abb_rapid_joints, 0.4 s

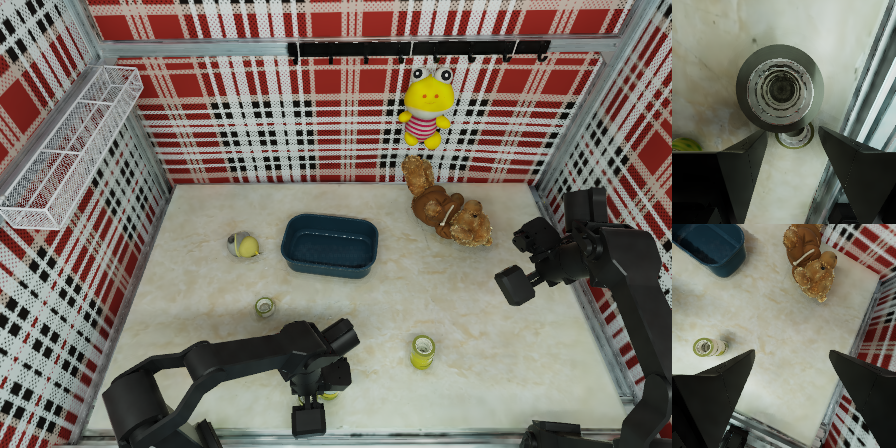R joints -5 74 76 -66 -9 -32, 295 -304 228, 43 12 -89, 45 -89 10, 86. L joints -54 90 46 -48 0 30, 135 120 19, -1 2 -100, -99 -10 1, 57. Camera -122 55 877, 64 0 -77, -1 -100 -1
T_ROB_R: MoveAbsJ [-5.4,74.5,76.0,-66.3,-9.3,-31.6], vmax, fine, tool0;
T_ROB_R: g_MoveTo 86.0;
T_ROB_L: MoveAbsJ [-54.3,89.6,45.6,-47.5,-0.2,30.0], vmax, fine, tool0;
T_ROB_L: g_MoveTo 57.3;

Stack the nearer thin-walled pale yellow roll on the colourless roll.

T_ROB_L: MoveAbsJ [-54.4,89.7,45.3,-46.9,-0.4,29.9], vmax, fine, tool0;
T_ROB_L: g_MoveTo 33.4;
